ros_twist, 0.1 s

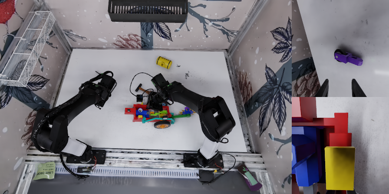R 266 -11 67, -6 54 -84, 100 10 0, 12. L 296 294 99, 33 52 -79, -23 -76 -60, 34. Camera -100 -22 908, 45 3 -89, 4 -100 -1

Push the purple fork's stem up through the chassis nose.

right_twist: {linear: {x: 0.007, y: 0.007, z: 0.011}, angular: {x: 0.03, y: -0.05, z: 0.01}}
right_gripper: {position: 0.000}
left_twist: {linear: {x: 0.007, y: 0.009, z: 0.002}, angular: {x: 0.14, y: 0.39, z: -0.54}}
left_gripper: {position: 0.034}
